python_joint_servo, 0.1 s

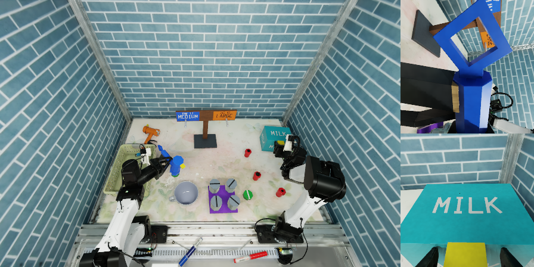R joints -20 105 34 57 -14 -3, 443 -419 114, 97 -9 -23, -10 -100 -1, 61. L joints 5 47 19 13 49 -67, 273 201 209, 70 -70 -17, -2 -26 97, 23. Camera -128 61 883, 64 -1 -77, 0 -100 1
right.servo_j([-0.343, 1.825, 0.595, 0.991, -0.238, -0.052])
right.gripper.move(0.061)
left.servo_j([0.089, 0.820, 0.335, 0.220, 0.857, -1.167])
left.gripper.move(0.023)

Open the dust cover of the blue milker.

right.servo_j([-0.358, 1.718, 0.530, 0.925, -0.260, -0.062])
right.gripper.move(0.062)
left.gripper.move(0.000)
